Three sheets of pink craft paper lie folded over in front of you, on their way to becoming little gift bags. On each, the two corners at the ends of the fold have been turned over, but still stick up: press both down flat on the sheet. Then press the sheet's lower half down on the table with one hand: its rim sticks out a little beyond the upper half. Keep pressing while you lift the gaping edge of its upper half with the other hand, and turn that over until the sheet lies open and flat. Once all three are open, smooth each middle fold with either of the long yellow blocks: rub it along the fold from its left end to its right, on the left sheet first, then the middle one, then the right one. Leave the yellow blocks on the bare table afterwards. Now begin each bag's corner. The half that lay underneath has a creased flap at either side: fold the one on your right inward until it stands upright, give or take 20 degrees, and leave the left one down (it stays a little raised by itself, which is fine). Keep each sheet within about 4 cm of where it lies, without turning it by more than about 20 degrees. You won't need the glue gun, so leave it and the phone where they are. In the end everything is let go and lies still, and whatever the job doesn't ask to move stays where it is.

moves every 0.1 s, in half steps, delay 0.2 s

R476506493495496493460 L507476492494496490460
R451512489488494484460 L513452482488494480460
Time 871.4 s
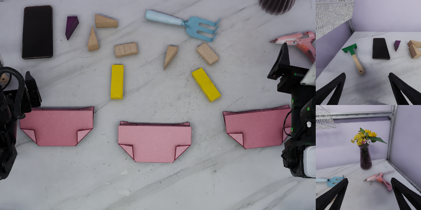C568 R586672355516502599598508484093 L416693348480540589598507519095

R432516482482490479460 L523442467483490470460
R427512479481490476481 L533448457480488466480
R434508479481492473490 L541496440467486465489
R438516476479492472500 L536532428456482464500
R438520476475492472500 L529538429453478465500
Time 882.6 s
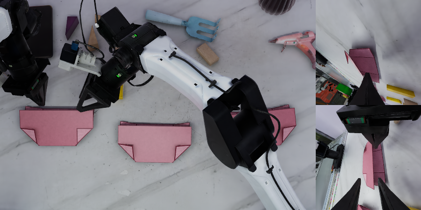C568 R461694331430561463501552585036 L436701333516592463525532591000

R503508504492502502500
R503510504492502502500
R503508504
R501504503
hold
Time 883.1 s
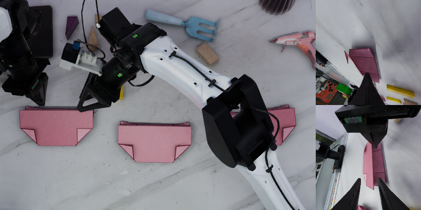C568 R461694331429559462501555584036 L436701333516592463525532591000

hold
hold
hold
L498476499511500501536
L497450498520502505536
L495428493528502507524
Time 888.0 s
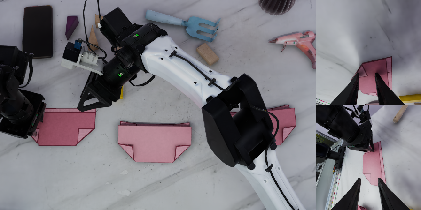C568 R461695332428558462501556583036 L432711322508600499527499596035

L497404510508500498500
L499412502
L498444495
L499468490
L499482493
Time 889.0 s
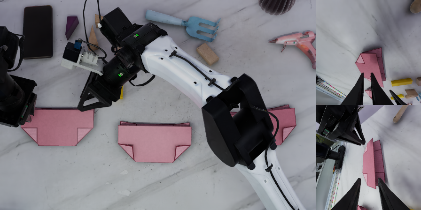C568 R461695332428558462501556583036 L432696325508600498527500596008

L516514500465498492500
L518510508465498492500
L515510502473498491500
L515510490473498494500
L513508489473496494500
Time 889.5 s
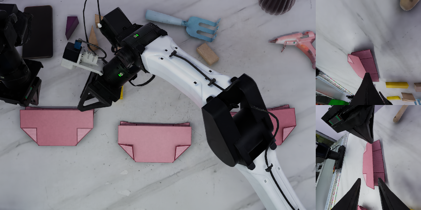C568 R461695332428558462501556583036 L433698332511598483526513596000

L512512495473496494500
L512516495473496494500
L511516492473496494500
L512512491476496493500
L509506489482496495500
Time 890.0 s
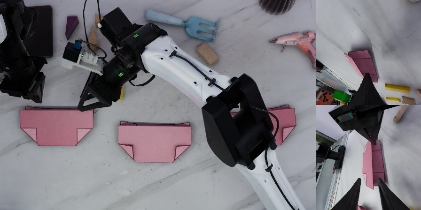C568 R461695332428558462501556583036 L435700334513595472526524593000

L509502484486498497500
L507500483490498497500
L507502488490498497500
L506504490492498498500
L505504491492498498500
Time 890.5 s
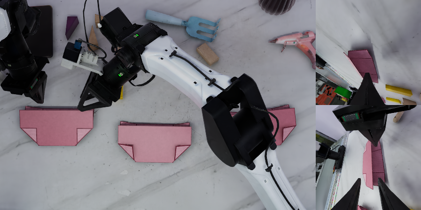C568 R461695332428558462501556583036 L435701334514593466526529592000

L504504493
hold
hold
hold
hold
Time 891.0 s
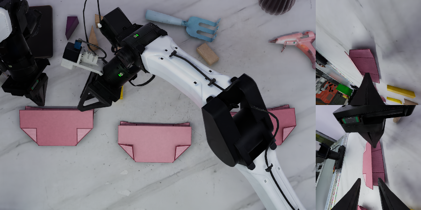C568 R461695332428558462501556583036 L436701333516592463526532591000

hold
R499522490 L502528497502502501500
R495544481 L505554491502504501500
R494564474 L504552493
R489562471 L504538500
R481530480506500506500 L503532511507504499500
R481504489506500506500 L503538506507504499500
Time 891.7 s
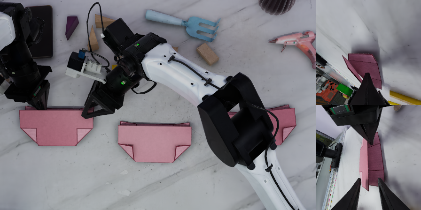C568 R462704329430559461502557582036 L436706330516591461526534590000

R486488497506502506500 L502546505
R492488498 L500550509
R494488494 L500538509
R497488494 L500526509
R497488494 L501522507
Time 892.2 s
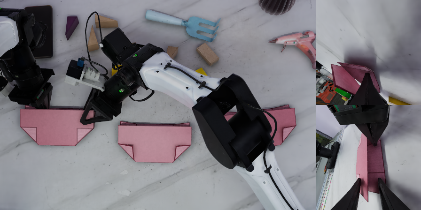C568 R461707328428558462501556583036 L436711331516591462526534591000

R497490494 L501522507
R497486489 L501522507
R499484486503500502500 L501522507
R499472481508500502500 L501520507
R497458480512500502500 L501520507
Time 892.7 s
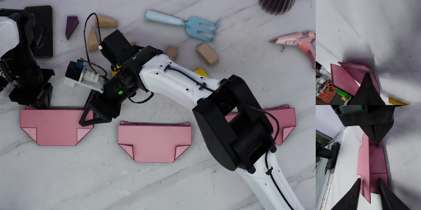C568 R460707327428559462502556583036 L436711331516591462526534591000

R496448475519500504500 L501520507
R496444470520500505500 L501520507
R497452457522500501500 L501520507
R495458451524500502500 L501520507
R497474441526500499500 L501520507
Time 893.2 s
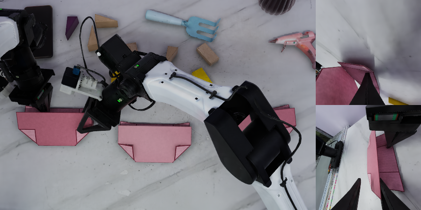C568 R461698319429562467501549587036 L436711331516591462526534591000

R494484437527500497500 L501520507
R494502437530500496500 L501520507
R491516438530502496500 L501520507
R493534443524502498500 L501520507
R491546451518504496500 L501520507
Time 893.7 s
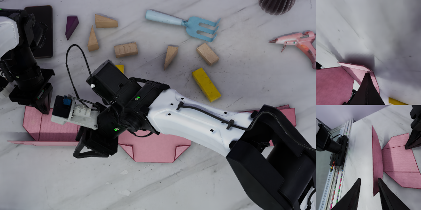C568 R461694303432568474499535594036 L436711331516591462526533591000

R490554469513504498500 L501520507
R488560480508504498500 L501520507
R488564493507504499500 L501520507
R488574500 L501520507
R493568505 L501520507
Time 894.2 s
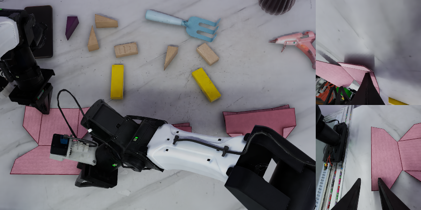C568 R461702291435573479499527596036 L436711331516591462526533591000

R496558507 L501520507
R496538507 L501520507
R496528507 L501520507
R497528505 L501520507
R500530504 L501520507
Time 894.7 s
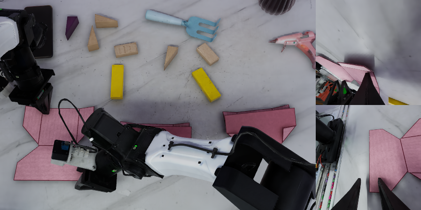C568 R460707291434572481500525597036 L436711331516591462526533591000

R501502503 L501520507
R501468503 L501520507
R501436503 L505492496
R501414503 L508462486
R498416503 L508454486
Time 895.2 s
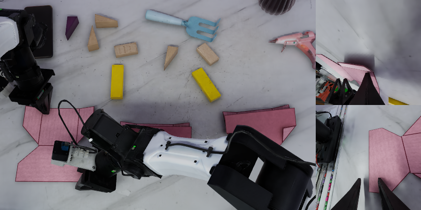C568 R460709291435573481500526597036 L436711331516591462526533591000

R495430504 L508448486
R498456503 L505444491
R502472501 L502440492
R499472502 L500438496
R495470504 L501438498
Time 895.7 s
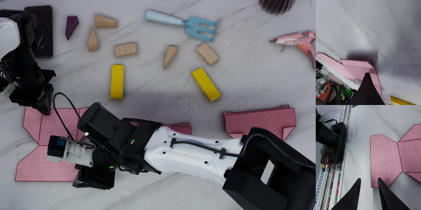C568 R460702291436574481501526597036 L437710330515591462527533590000

R493470505 L501436498
R494480506 L501440498
R498494503 L501446498
L501452498
R502506501 L501456498
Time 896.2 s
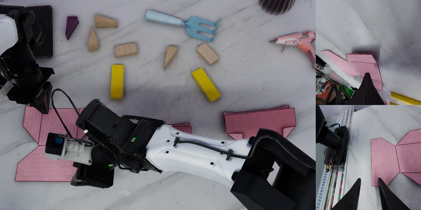C568 R460698291434573481500525597036 L437706330515591462527534590000

R502504501 L501456498
R502504501 L501460498
R500504500 L501474498
R500504500 L501492498
R500504500 L501504498
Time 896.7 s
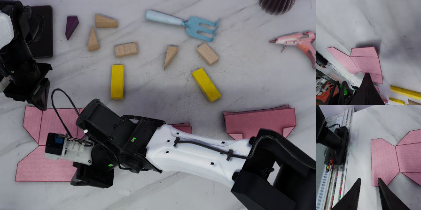C568 R460698291434573481500525597036 L437701330515592464527531591000

R500504500 L500508500
R500504500 L500508500
R501504498 L500508500
R500504500 L499508502
R500504500 L500508500
R500504500 L500508500
R501504498 L500508500
L500508500
R523494508 L500508500502512492536
R546482517502500501500 L500506500505526482536
R569480520503500502500 L500506500509536475524
R583478524505498503500 L502506501512542470500
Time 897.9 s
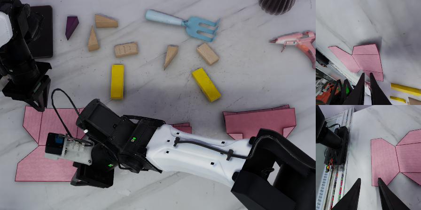C568 R461698292434573482501525597036 L438699330516592464530530591023

R582478521506494506500 L502502501515544469500
R578486516506492506500 L501498503518546469500
R580494513507492504500 L501492503520546468500
R581496511507492504500 L502486505523546467500
R581492511506492506500 L502482505526546466500
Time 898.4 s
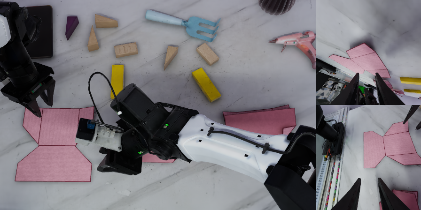C568 R476696299434573486504522597036 L438701329521591464556519581036

R580492513506490506500 L502476508529546466500
R580492513506490506500 L505470507531546465500
R580494508506490506500 L505468507533546466500
R580496504504490505500 L508466507533546466500
R580496504504490505500 L507466508535546467500
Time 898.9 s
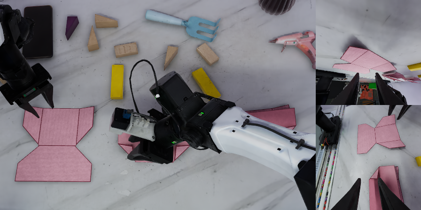C568 R491696306432573490504518598036 L439701329529589465578499563036

R578496505504490505500 L507464508535546467500
R579498503504488505500 L508462507535544467500
R580502501504488505500 L510460506537544468500
R579506499504488505500 L511458504537544468500
R554504487503488504500 L515456502539544467500
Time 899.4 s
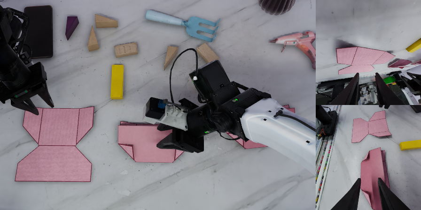C568 R507695312431572493505514599036 L440698329537588469589476538036

R525500475500488504500 L518456501539544467500
R507496472497488505500 L524458498541544468500
R500494472495490504500 L528458500541544468500
R500496475495492504500 L533462498543542469500
R499496477495494504500 L538466498543542469500
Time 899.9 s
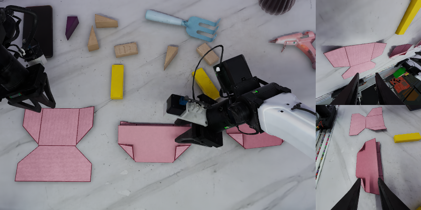C568 R515696315431572494503510599036 L442693328544586473590457509036

R500496479496496503500 L543472497544542470500
R501496487 L549474498547544469500
R499498493 L554476498550542468500
R500502496 L556476499550542468500
L559478501552540469500
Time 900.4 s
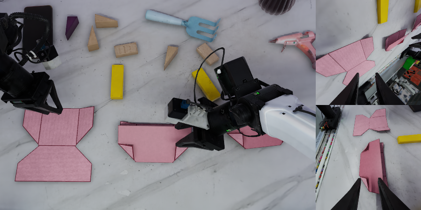C568 R516696312430571492500512599036 L448691324551583476581445479036

L561478502553540470500
L564478501553540470500
L565476502554540469500
L570476503554538469500
L572476499554538469500
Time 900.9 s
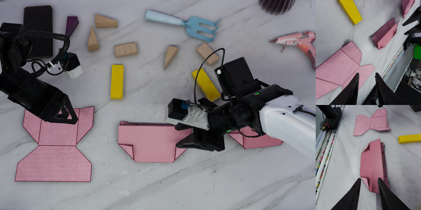C568 R516696312430571491500512599036 L458691320556580480564443448036

L576474499556538470500
L578472500558536471500
L580472501559536469500
L582472500559534469500
L581480502556532470500
